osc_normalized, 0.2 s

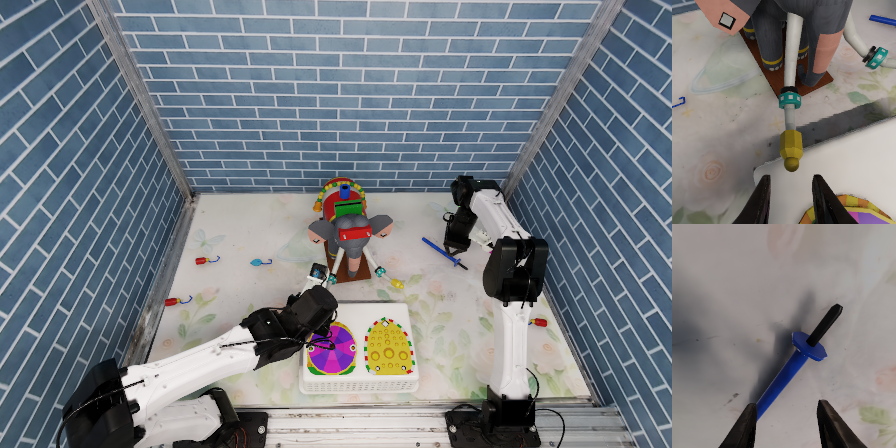R 473 -309 58, 0 0 -100, -95 32 0, 42. L 243 91 150, 71 -24 -67, -33 -95 -1, 31. Camera -123 63 882, 64 -2 -77, -1 -100 1

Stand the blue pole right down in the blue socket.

[0.000, 0.000, 0.000, 0.000, 0.000, 0.000, 0.06, 0.000, 0.000, 0.000, 0.000, 0.000, 0.000, 0.35]
